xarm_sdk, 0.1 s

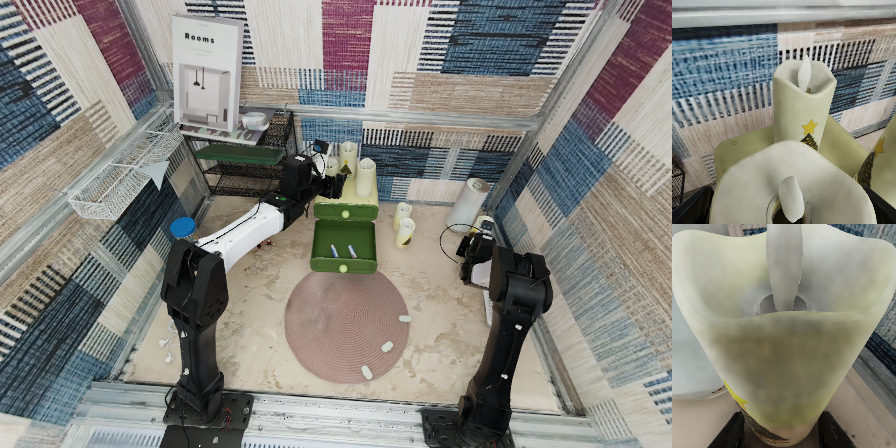R 557 -461 25, 86 -37 -36, -39 -92 1, 47. L 560 58 299, 89 -39 -23, -40 -92 1, 85. Camera -99 6 817, 66 3 -75, 7 -100 1
right.set_servo_cartesian([557.2, -461.2, 24.7, 179.1, -68.8, -22.2])
right.set_gripper_position(426)
left.set_servo_cartesian([559.6, 58.2, 298.5, 178.4, -76.4, -22.1])
left.set_gripper_position(778)

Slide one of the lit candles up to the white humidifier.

right.set_servo_cartesian([556.0, -460.9, 26.7, 178.9, -68.9, -22.0])
right.set_gripper_position(429)
left.set_servo_cartesian([559.6, 58.1, 300.4, 177.8, -76.7, -21.6])
left.set_gripper_position(732)
